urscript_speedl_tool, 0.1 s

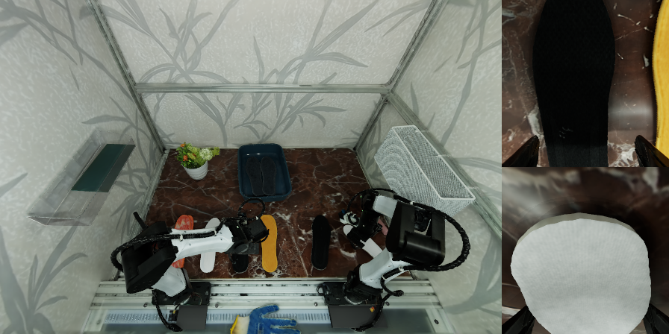R 467 864 314, 14 97 -20, 81 1 59, 92. L -33 833 281, 2 96 26, 100 -2 0, 81. Camera 878, 0 77 64, 100 0 0

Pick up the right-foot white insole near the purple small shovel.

speedl(in_tool([0.000, 0.000, 0.000, -0.02, -0.03, 0.06]), a=5) # right
rq_move(82) # right
speedl(in_tool([-0.024, 0.082, -0.076, 0.01, 0.45, 0.01]), a=5) # left
rq_move(9) # left
